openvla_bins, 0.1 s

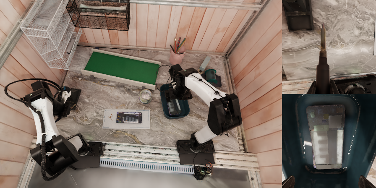R 203 33 936, 0 47 88, 99 -12 6, 93. L -391 97 846, 2 34 94, 98 16 -8, 19. Camera 942, 0 -46 -89

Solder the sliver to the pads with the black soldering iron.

128 128 128 128 128 128 254 121 129 128 129 127 125 0
